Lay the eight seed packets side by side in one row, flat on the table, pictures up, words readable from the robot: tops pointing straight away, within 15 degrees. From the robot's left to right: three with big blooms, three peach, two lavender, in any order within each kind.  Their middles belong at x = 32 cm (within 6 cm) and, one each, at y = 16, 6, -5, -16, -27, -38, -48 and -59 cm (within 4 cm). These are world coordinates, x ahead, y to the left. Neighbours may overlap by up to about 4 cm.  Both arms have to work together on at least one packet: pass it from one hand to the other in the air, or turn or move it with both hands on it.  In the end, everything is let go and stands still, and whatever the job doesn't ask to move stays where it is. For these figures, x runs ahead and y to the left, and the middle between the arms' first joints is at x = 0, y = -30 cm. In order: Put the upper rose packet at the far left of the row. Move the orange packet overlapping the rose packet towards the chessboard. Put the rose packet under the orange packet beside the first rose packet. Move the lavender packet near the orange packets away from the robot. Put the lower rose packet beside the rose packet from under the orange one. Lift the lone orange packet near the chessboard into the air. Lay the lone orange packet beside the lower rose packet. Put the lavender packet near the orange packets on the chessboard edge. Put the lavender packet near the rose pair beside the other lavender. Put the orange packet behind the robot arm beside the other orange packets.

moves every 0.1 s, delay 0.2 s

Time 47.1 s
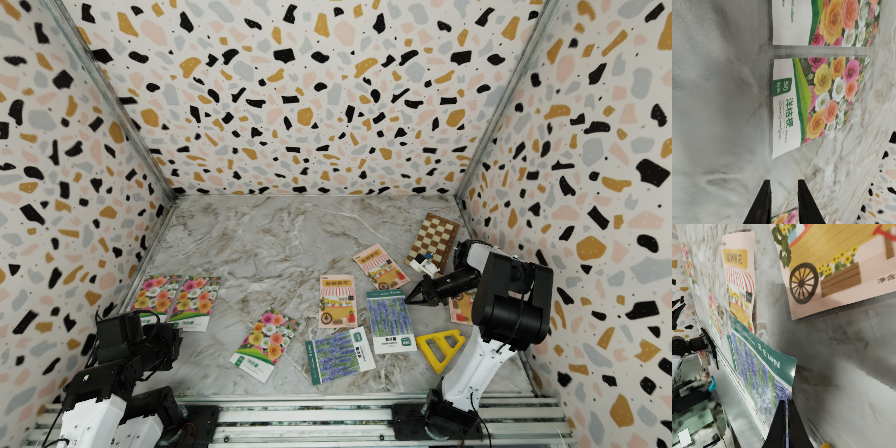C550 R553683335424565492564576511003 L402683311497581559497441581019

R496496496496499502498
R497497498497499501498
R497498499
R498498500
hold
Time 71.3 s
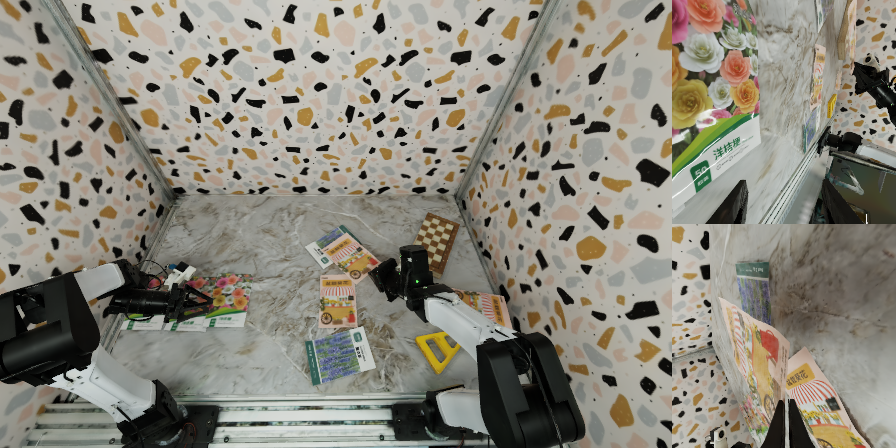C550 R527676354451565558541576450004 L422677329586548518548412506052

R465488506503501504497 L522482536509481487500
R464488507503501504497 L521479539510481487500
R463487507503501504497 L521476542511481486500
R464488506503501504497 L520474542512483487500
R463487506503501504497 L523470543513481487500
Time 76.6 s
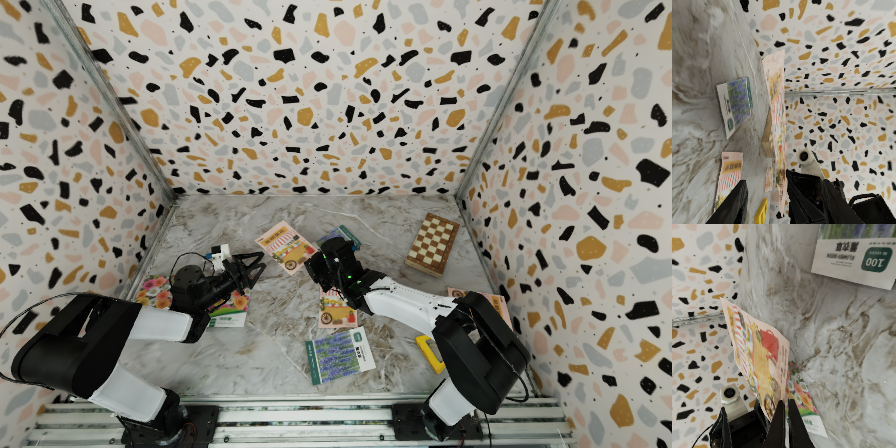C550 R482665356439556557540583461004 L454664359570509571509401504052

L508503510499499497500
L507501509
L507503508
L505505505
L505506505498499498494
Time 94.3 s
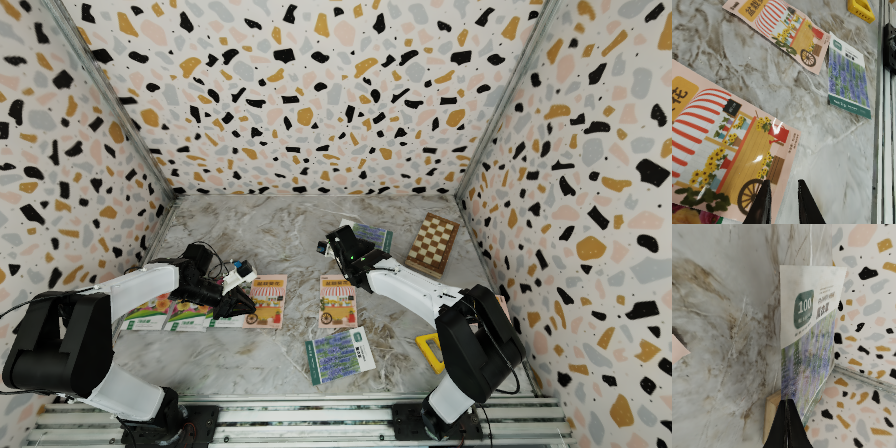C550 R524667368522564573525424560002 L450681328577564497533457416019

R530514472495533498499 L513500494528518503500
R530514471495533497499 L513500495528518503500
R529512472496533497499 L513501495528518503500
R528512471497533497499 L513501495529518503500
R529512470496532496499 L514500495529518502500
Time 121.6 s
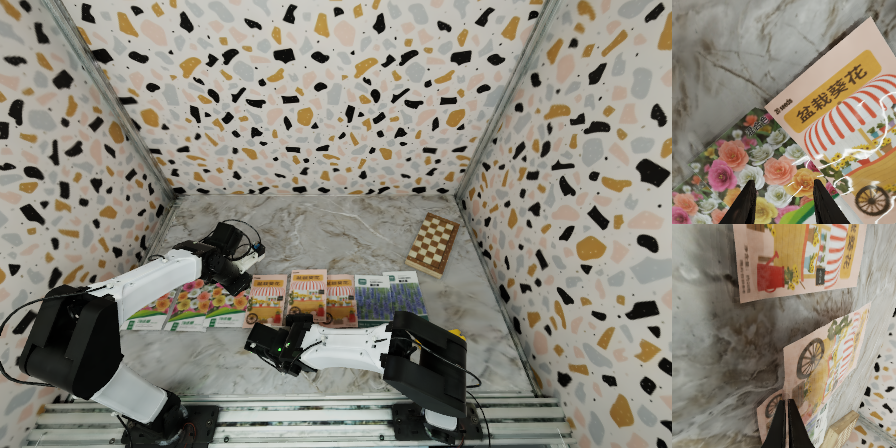C550 R482687321500574567499433574003 L436686350507596527577512438040

R497519497 L500498501
R499520496 L500498500
R500521496 L500498500
R501522496500499497498
R501520496500499497498
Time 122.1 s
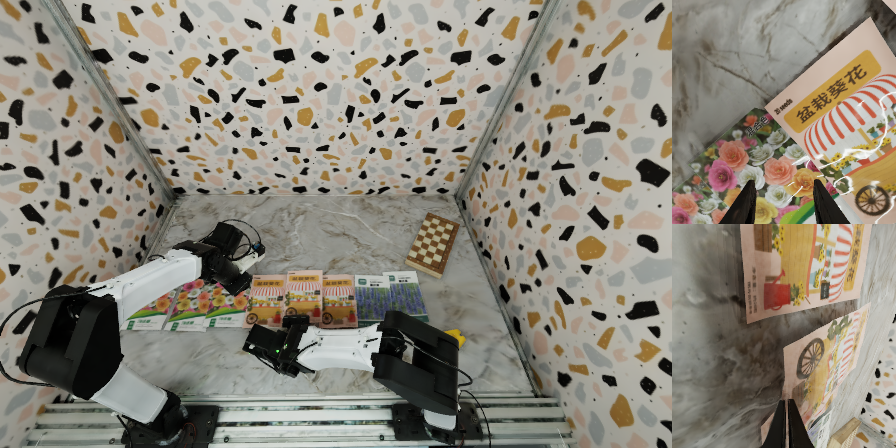C550 R479690322498574568499432574003 L436686350507596527577512438040

R501517496500499497498
R502516496500499497498
R502516496500499497498
R502516496500499497498
R502516496500499497498
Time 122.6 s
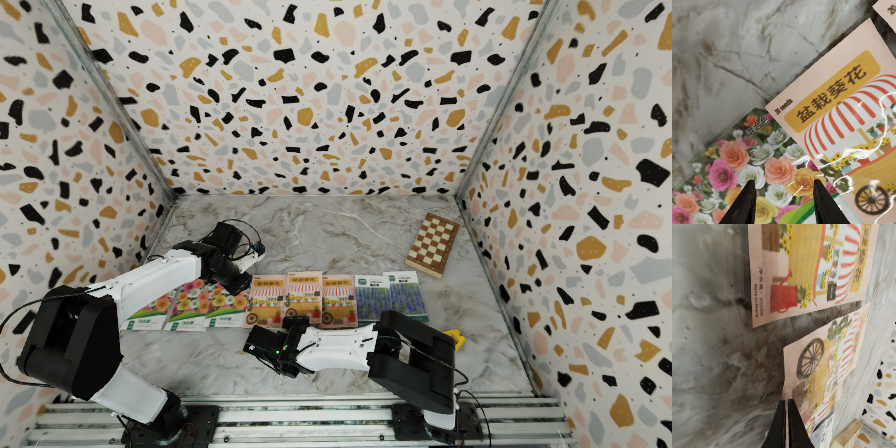C550 R479691322498574568499432574003 L436686350507596527577512438040

R503511498500499497514
R501503502500499498513
R500496505501500500510
R499495505
R499495504
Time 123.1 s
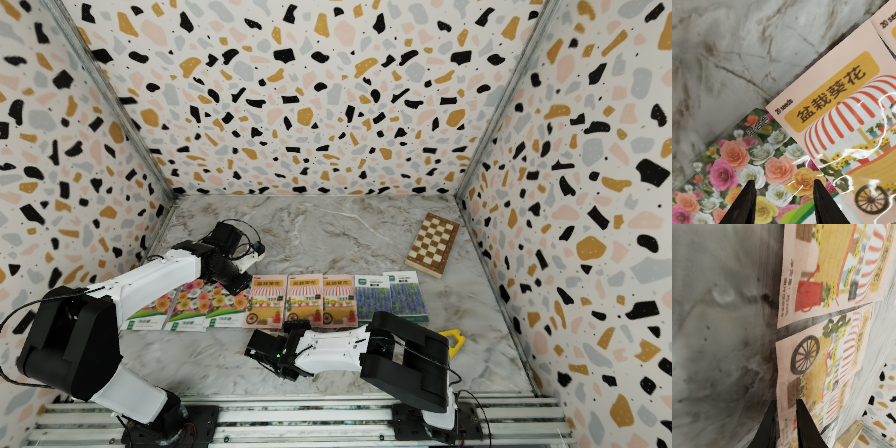C550 R480695321499574567495433574015 L436685350507596527577512438040

R498495504
R498495504
R498495504
R498495504
R498496503
R498495503
R498496503
R498496503
R500497502
R500498502
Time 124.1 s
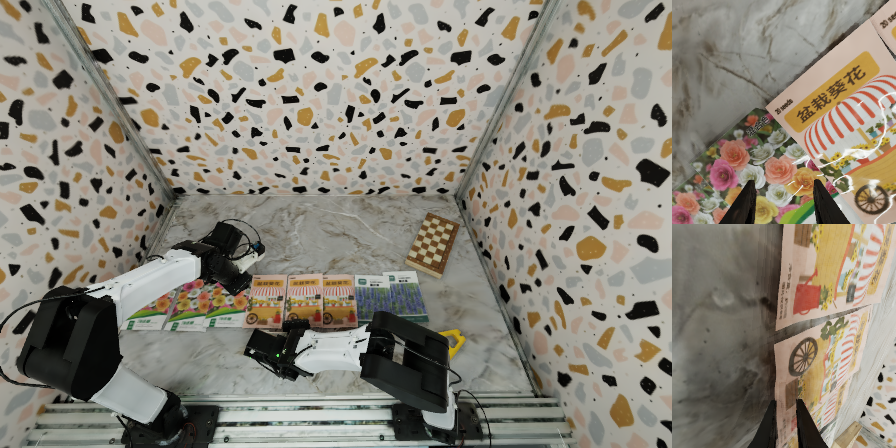C550 R480695321499574567495433574015 L436685350507596527577512438040

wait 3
R500498496
R500497492
R501492487
R502487483
R503474479
R503464479
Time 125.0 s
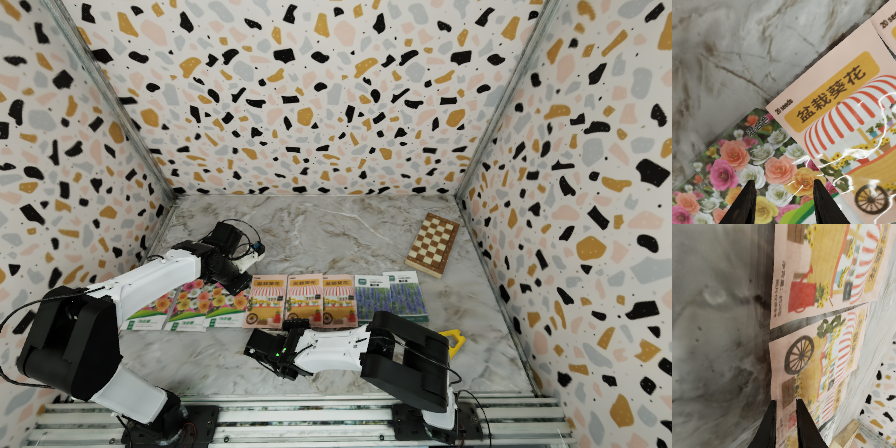C550 R480694321500574568495432574015 L436685350507596527577512438040

R512451480500501502518
R521445479499501501518
R531446477499501499529
R535449476499502497520
R531464480499502496529
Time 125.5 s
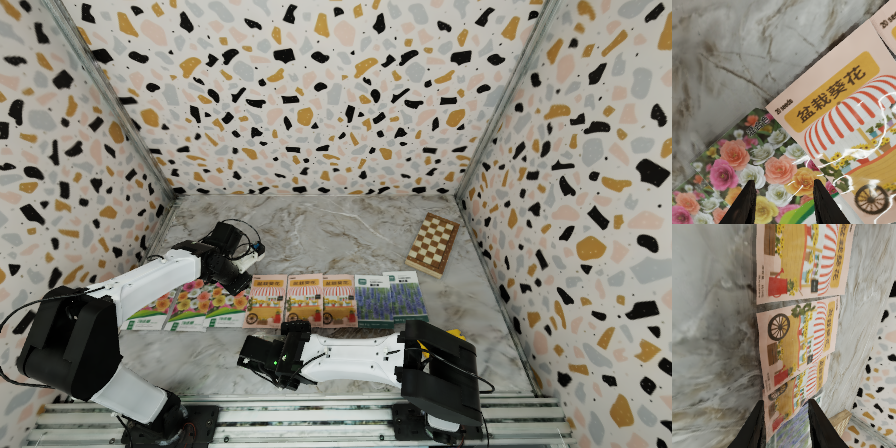C550 R482675314496573568497432573041 L436685350507596527577512438040

R526478485499502495519
R519492490499502495510
R512498493499501497500
R507498494
R504498495
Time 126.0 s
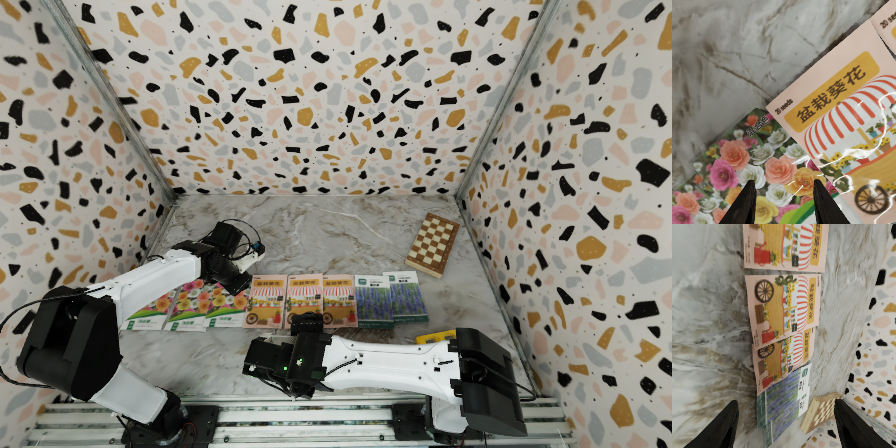C550 R489666310498573568496432573069 L436685350507596527577512438040

R504498495
R504498495
R503499496
R503500497
R502502499
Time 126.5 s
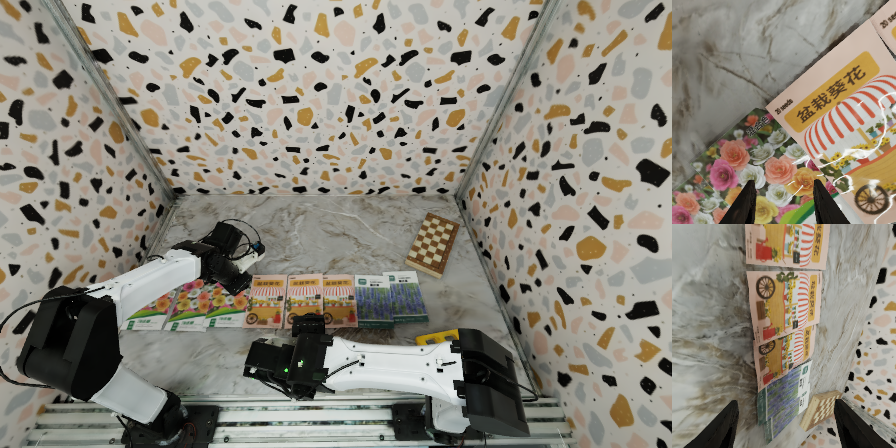C550 R490665309498573568496432573069 L436685350507596527577512438040

R502502499
R501502500
R501502500
R501502500
hold
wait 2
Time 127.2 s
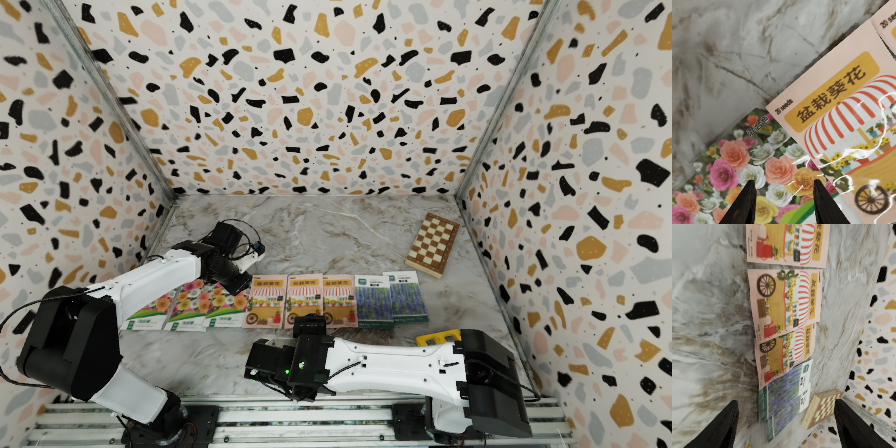C550 R490665308499574568497432574069 L436685350507596527577512438040

hold
hold
hold
hold
hold
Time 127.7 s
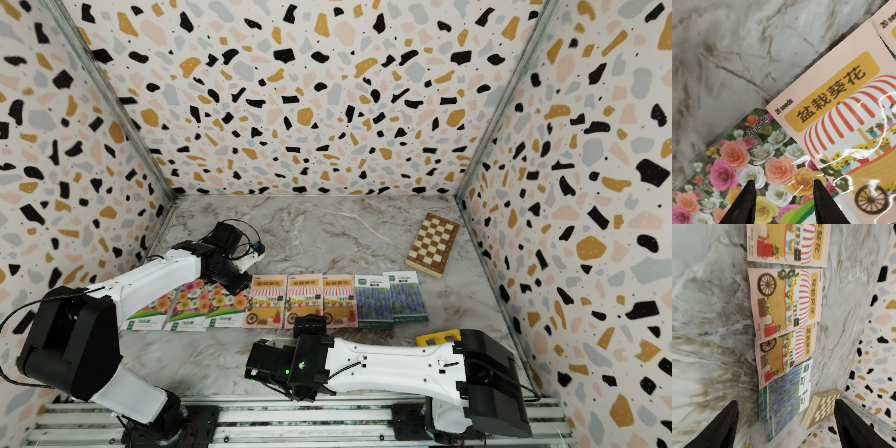C550 R490665308499574568496432574069 L436685350507596527577512438040

hold
hold
hold
hold
hold
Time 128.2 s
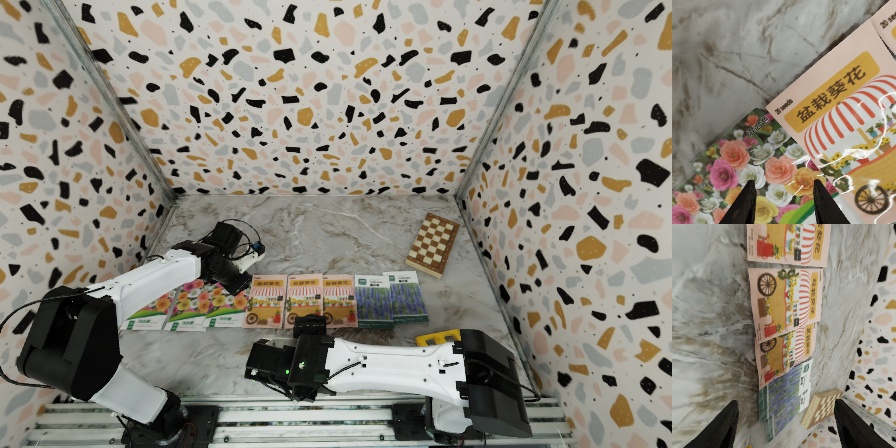C550 R490665308499574568496432574069 L436685350507596527577512438040

hold
hold
hold
hold
hold
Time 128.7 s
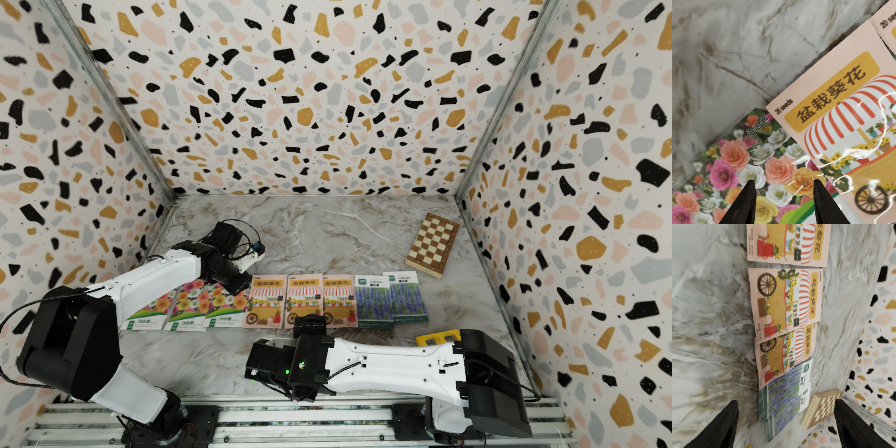C550 R490665308499574568496432574069 L436685350507596527577512438040

done
